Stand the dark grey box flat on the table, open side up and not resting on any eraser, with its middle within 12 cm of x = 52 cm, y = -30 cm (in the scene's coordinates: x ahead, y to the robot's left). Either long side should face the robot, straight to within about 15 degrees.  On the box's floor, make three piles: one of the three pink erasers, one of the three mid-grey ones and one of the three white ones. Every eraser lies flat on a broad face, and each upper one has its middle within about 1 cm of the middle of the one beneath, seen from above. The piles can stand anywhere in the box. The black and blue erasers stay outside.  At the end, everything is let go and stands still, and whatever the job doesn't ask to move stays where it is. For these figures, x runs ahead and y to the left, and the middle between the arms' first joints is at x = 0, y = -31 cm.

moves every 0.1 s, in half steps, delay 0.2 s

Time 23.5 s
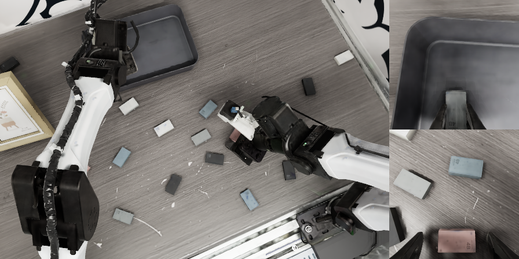C577 R526688293452582531554500584075 L448687339478583551592501539021

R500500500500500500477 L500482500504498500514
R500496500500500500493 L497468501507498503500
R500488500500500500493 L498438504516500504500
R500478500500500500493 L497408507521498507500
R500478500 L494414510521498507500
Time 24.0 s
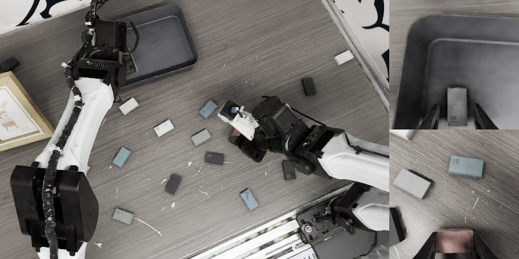C577 R526688293452582531554500584041 L448686338478583550592501539040

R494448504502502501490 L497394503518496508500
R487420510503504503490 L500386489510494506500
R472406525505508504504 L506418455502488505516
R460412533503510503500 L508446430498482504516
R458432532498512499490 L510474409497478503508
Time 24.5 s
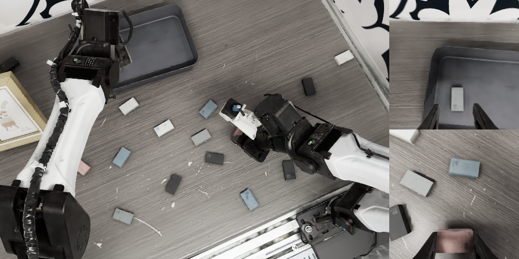C577 R526682293453583531555500584041 L447669338475578558592499540044

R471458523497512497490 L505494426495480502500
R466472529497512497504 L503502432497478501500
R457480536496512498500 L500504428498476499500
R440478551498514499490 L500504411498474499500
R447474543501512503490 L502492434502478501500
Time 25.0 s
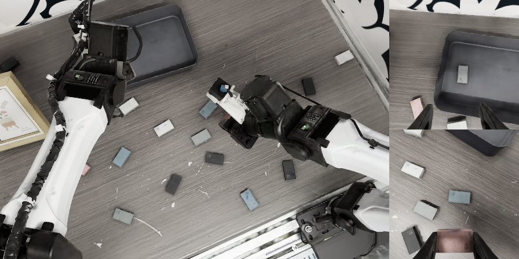C577 R519672298454583533559500581041 L450664323470579553588501548055

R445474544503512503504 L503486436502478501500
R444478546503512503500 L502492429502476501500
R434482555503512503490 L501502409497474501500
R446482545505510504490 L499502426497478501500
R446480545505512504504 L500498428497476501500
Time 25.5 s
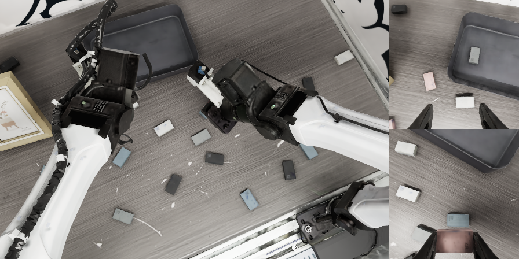C577 R508671307458584535563500577041 L452663308466580549582500558055

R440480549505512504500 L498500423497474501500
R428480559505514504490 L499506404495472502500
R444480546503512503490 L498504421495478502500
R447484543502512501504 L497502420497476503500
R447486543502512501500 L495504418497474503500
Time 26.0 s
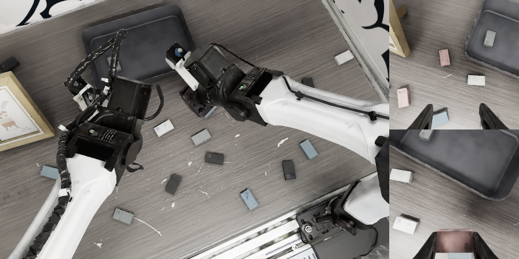C577 R497671316459583538568500573041 L454662293462582543574499567055

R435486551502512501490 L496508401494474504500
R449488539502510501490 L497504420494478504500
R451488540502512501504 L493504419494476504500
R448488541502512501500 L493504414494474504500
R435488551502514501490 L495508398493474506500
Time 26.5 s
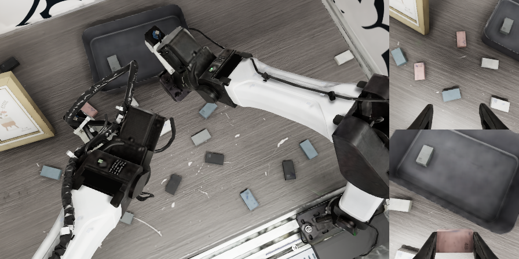C577 R486671324461583540572500570041 L456662279460583538566498575055

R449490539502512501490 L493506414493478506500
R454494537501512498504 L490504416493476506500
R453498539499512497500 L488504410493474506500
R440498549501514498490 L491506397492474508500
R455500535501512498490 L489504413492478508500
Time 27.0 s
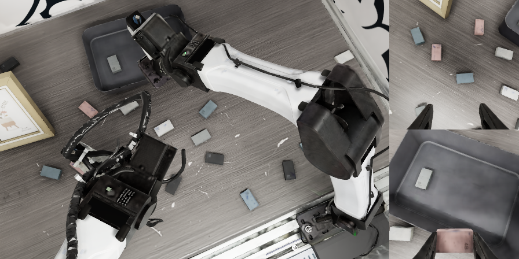C577 R476671333463582543576500565041 L458662265458585533557496582055

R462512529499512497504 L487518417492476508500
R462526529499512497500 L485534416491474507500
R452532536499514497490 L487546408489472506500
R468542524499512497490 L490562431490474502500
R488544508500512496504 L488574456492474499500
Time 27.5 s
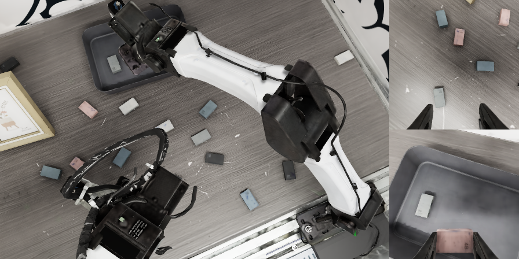C577 R465673342465582545580500560041 L459665250455585527547497588055

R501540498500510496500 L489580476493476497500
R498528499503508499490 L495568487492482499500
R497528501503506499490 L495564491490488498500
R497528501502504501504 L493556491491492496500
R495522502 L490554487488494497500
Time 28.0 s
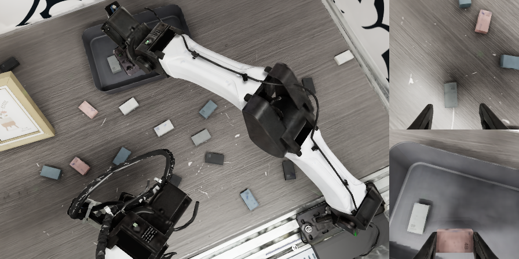C577 R463681344469583546583500556041 L459676244455587521536497593055

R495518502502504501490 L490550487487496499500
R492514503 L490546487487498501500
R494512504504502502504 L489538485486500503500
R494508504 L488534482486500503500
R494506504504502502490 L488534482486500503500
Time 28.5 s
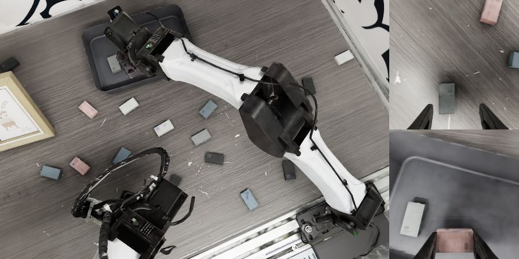C577 R463684343469583546583500556041 L460682245460590520533494594055

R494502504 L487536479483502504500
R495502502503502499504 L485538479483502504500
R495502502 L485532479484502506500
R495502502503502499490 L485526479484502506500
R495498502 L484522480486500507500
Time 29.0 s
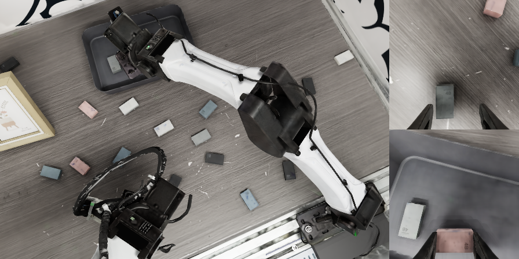C577 R463685344469583546583500556041 L460685246463591519533493594055

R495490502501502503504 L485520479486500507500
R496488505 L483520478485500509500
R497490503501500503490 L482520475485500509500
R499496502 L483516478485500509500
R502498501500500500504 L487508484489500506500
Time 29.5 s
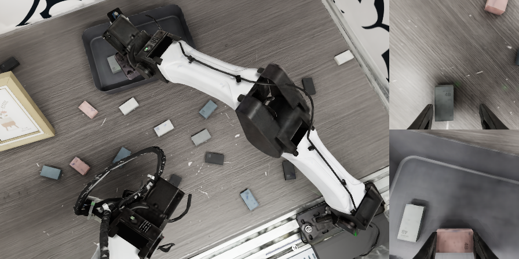C577 R462685344470583547584499555041 L460687245463591518533494594055

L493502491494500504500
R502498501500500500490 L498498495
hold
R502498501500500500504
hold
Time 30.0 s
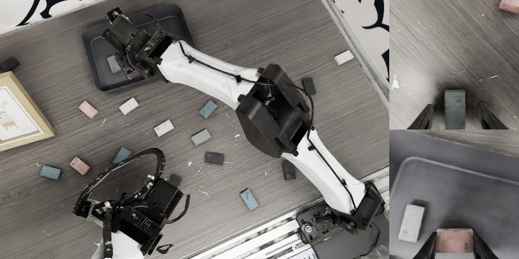C577 R462685344470583547584499555041 L458689243460591513533501594055

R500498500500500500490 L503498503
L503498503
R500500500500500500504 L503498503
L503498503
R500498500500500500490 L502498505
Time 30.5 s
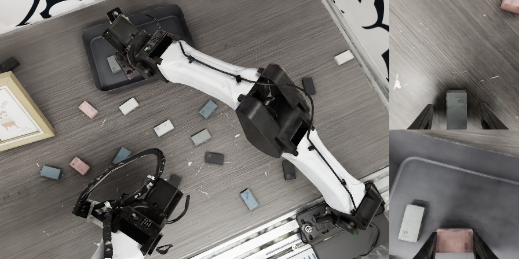C577 R462685344470583547584499555041 L458689242460591513533501594055

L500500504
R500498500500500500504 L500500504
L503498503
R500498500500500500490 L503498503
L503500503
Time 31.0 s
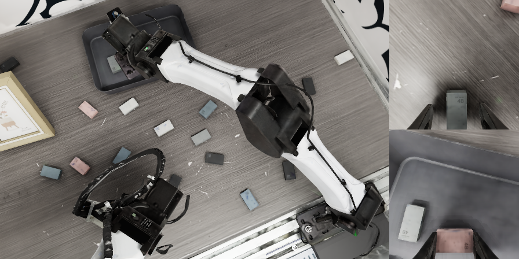C577 R462685344470583547584499555041 L458689242460591513533501594055

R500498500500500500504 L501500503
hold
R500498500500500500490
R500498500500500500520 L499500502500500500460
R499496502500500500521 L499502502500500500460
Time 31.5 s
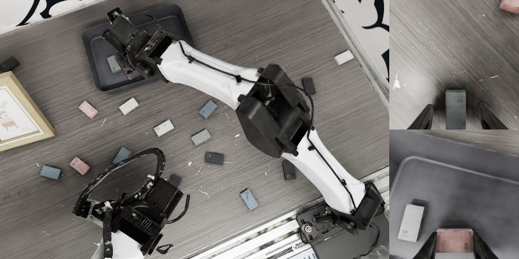C577 R462685344470583547584499555041 L458688243460591513533501594055

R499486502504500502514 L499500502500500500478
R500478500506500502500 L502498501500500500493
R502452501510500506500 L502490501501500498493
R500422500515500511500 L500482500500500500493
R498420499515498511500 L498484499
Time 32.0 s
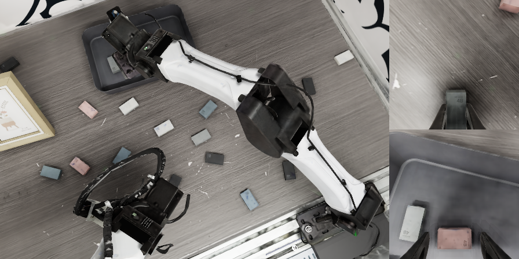C577 R462684344470583548584499555060 L458688243460591513533501594021

R524404504517512511500 L497462497500502500490
R558404502513526510500 L496440494
R587432500508532506500 L495424502501508503490
R594450505508536506500 L494416510501512503490
R598470509507536505500 L489422511498516506490
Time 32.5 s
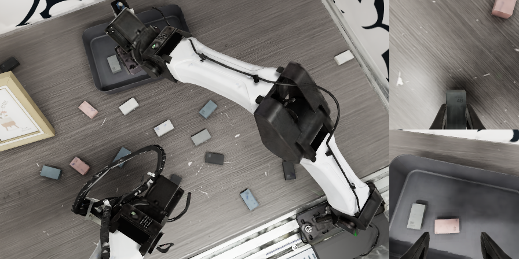C577 R468673343471579554587498549060 L459684244460591514533500594021

R572484515505528504500 L484444502497514507490
R574486516505528504500 L479456515496514509490
R577482513506530507500 L476460531498516510490
R595482507505532504500 L478456552501518509490
R572476511506526507500 L483468541501516509490
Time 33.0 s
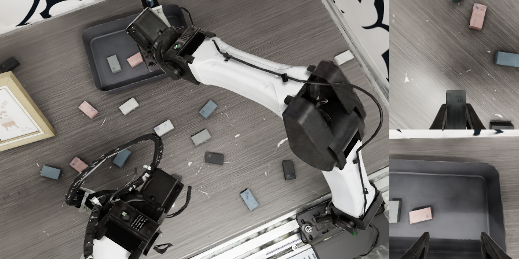C577 R482671343481578559594497534060 L460673248462591517540499592021

R571474512508528508500 L482486542498516510490
R577480508507530505500 L481496546497518512490
R594488503505532504500 L482496564500518511490
R576486506506526502500 L486492553503516508490
R579484507506526502500 L489492558504516506490
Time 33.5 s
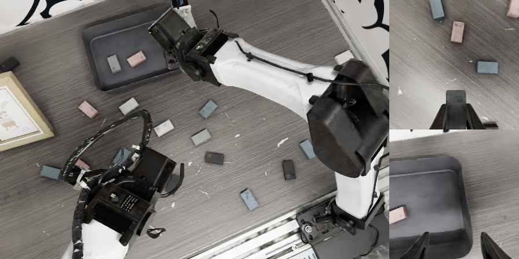C577 R497669344490578562598498518060 L458669257461590520547500588021

R580484505506528502500 L486492564504518506490
R597488502504532502500 L485494578506518507490
R577488502504526502500 L488494560504516506490
R582490502504528502500 L490494559506516507490
R588494498504528502500 L490492565506518507490
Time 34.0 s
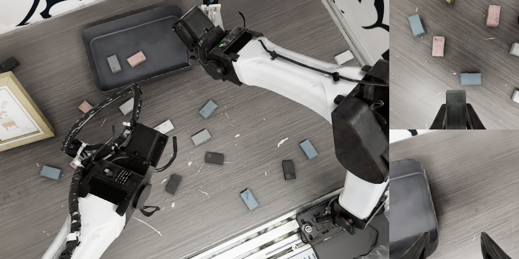C577 R511668345500577564600498502060 L456669268461589524554501584021

R604496496503532499500 L486492579506518507490
R581494499503526499500 L487492562507514505490
R578490500504526500500 L488492560507516505490
R585494494503528499500 L489492563507518505490
R603498491501532498500 L489494578506518507490
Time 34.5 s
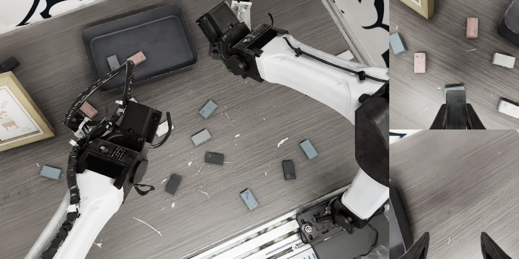C577 R525668346510577563599499486060 L455669279462588528561501579021

R585496494501526498500 L491496563507514505490
R584496492501526498500 L492496562505516504490
R587498489501526498500 L490494565505516504490
R603500487499532497500 L488492580507518503490
R585500488500526496500 L492494562508514501490
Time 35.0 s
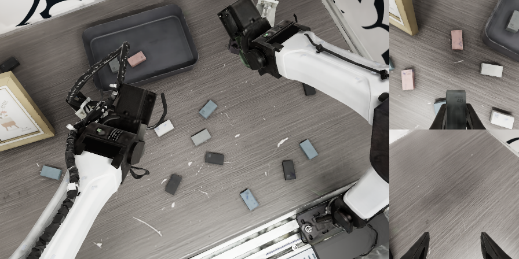C577 R539667347519576562596500471060 L454669289462587532568502573021

R583498489502526496500 L494496560506516500490
R584502485500526496500 L496496566506518500490
R600502484499530497500 L496494583506520500490
R583500487500526496500 L495496563506516500490
R582498485500526496500 L496496561506516500490
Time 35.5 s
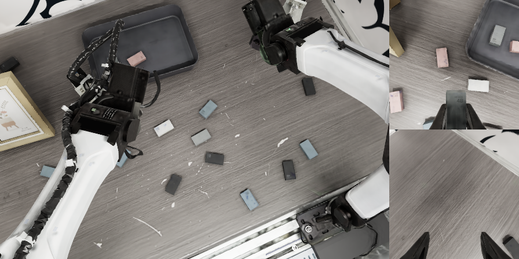C577 R553667347529577558589500455060 L452669300464586536574503568021

R583500483500526496500 L496496566506518500490
R598500483499530497500 L496494581508520501490
R583500483500524496500 L495498563506514500490
R581500482500524496500 L493498562506516500490
R582502480497526497500 L495496568507518499490
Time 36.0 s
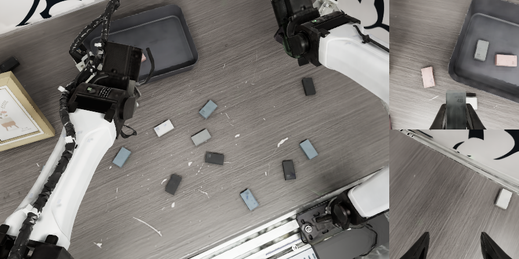C577 R569667348538576552580501441060 L451669312466585541579503561021

R595502481497530497500 L495496580507520499490
R579500481497524497500 L494498560507516499490
R575506482497524497500 L495502559504516500490
R576512484499524497500 L496506561504518500490
R589518485499530497500 L496504581508520501490
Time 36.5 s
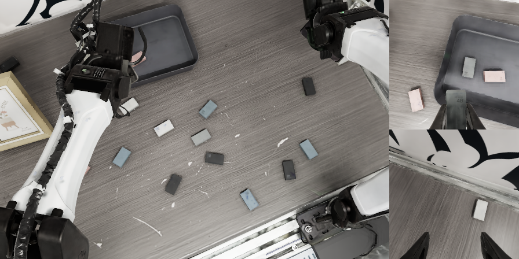C577 R584667348546576545570500429060 L450669323469584545584502555021

R584544485496536498500 L492520575506520500490
R563568485494534500500 L493530564506522502490
R540580487493530501500 L495536554504520502490
R528556490496522500500 L497522542506516500490
R520542493499518502500 L500516537510514498490
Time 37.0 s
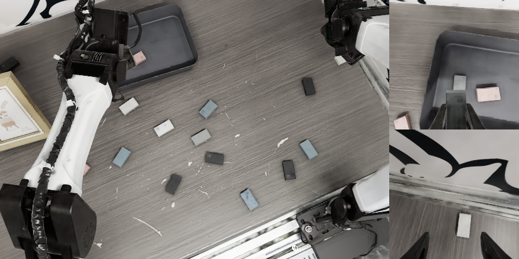C577 R597673347552578535556499417060 L449673334472583549588502547021

R515536495499514502500 L501510529512512498490
R510538496498512504500 L501514524512510498490
R509538495496510505500 L499520517510508498490
R509532495496510505500 L499516517510508498490
R507526494498508506500 L499504519510506498490
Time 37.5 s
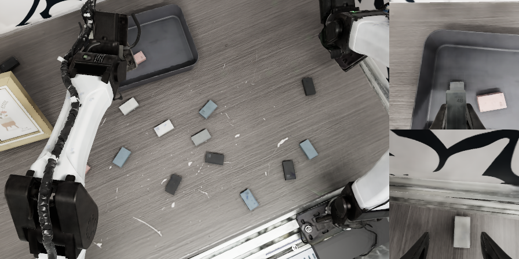C577 R599681346554579529549499413060 L449679337475583550591503541021

R505526493496506505500 L498498521510504498490
R504528491496504505500 L496500520510504498490
R504534491493502506500 L497504518510504498490
R505534489493502506500 L497510516508502497490
R505528489494502504500 L496510514507502499490
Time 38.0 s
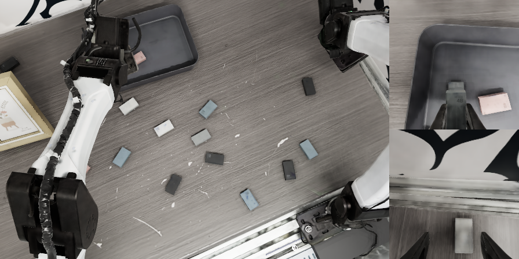C577 R599684347553580527546500411060 L449681337476583551592503539021

R505522489495502502500 L496506514507502499490
R503518488 L497506512507502499490
R504518486 L497506512505502498490
R504518486 L497504512505502498490
R504518486495502502500 L497504512505502498490
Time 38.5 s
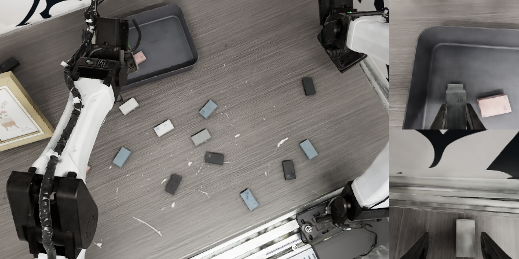C577 R599685347552581527546500411060 L449682338476582552592502539021

R504518486 L497504512
R503514488 L497506507
R503510488 L499506502
R502508490 L500508500
R502504494 L501506498
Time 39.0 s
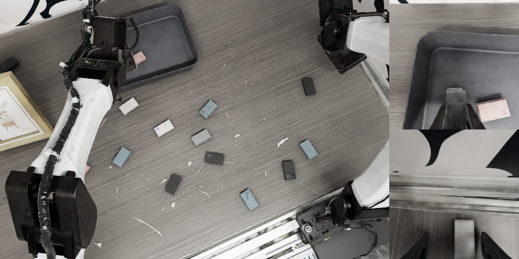C577 R600687347551582526545500411060 L448681339477581554592500539021

hold
hold
hold
hold
R500500500500500500460 L501498498500500500520
R500502500500500500460 L501498498500500500520
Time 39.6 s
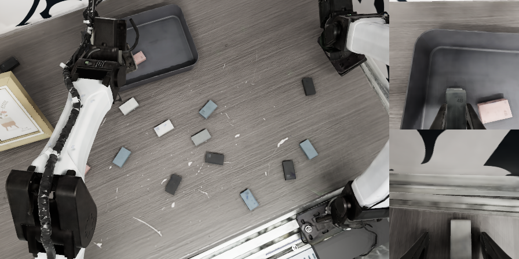C577 R600688346551582525545499411060 L449682339477581554592500538021

R500500500500500500473 L500492500502500501514
R500498500500500500491 L500484500
R500488500500500500492 L501468503507500503500
R500478500500500500493 L501450503511500505500
R496446500500492500493 L501426503517500507500
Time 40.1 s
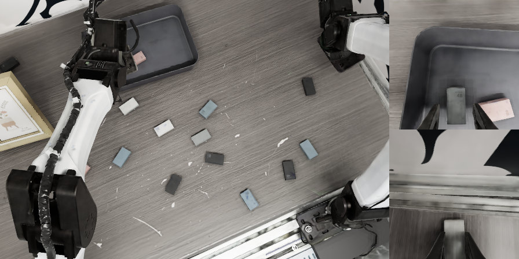C577 R600688346551582525545499411021 L448683339477581554592501538039

R490416502500486500490 L500396506523500507500
R456390506502474501490 L497364512526498506500
R424374516506462500490 L497344518526496505500
R402400517506458500490 L496358509522492505500
R391434511503458499490 L494380500516488504500
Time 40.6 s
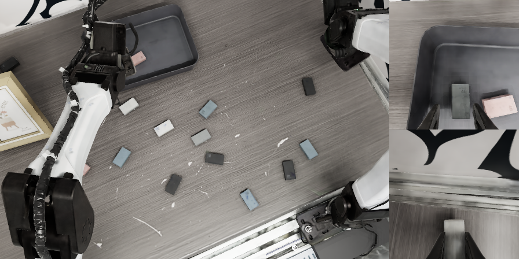C577 R598680344550583526549498413021 L448680338476580555592502538039

R398460505499464497490 L493398486510484502500
R433468504501476498490 L496414488510488502500
R433466511504476500490 L494420478511486500516
R425468514506474500490 L492422468513486501516
R409468514506470500490 L487428458511482500508
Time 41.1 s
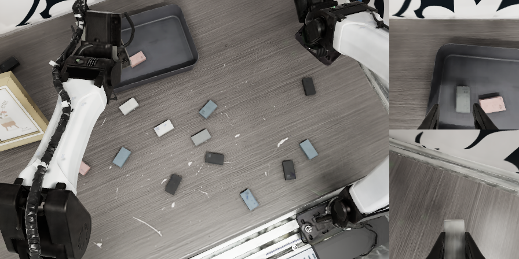C577 R580673345543583536567497426021 L446672337472578556591503542043

R424468516506476500490 L490432472513486501500
R424470516506476502490 L490434476515486500500
R420476514504474502490 L488440471513484501500
R408482511503470499504 L483440463513482501500
R423486509501474498500 L488436478515484500500
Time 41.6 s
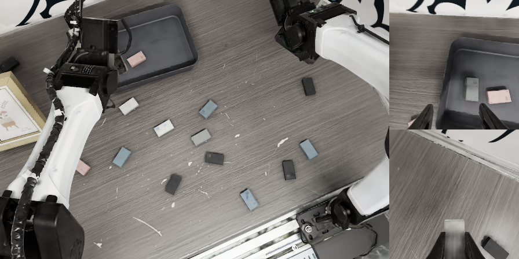C577 R567671346537583542577499436021 L443670331468579553588504548055

R423486509501474498490 L487434475515484500500
R421484512502474501490 L483436473515484500500
R408482513502470501490 L479440463513482501500
R423482509502474501504 L485440474514484502500
R421484508502474501500 L484440476514484502500
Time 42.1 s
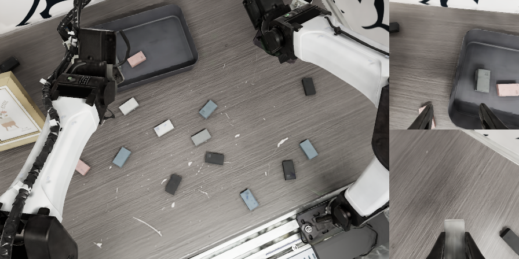C577 R553671347531583547585498448021 L441670324465579550584504553055

R418484509503474499490 L482442471514484502500
R402484511503470499490 L477446462513482501500
R421484508503474499504 L483444473514484502500
R422484504502474501500 L482444475515484500500
R420484505502472501490 L479450472514482502500
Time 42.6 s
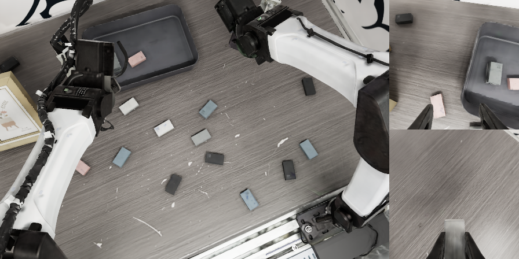C577 R537671347523583551592498461021 L439669317461579547581505559055

R403482509504468502490 L475456461513480501500
R418484505504474502504 L479452474513484501500
R416484504502472501500 L478462480514482502500
R413484507502472501490 L478472484514482502500
R398482509504468502490 L478486480512480503500
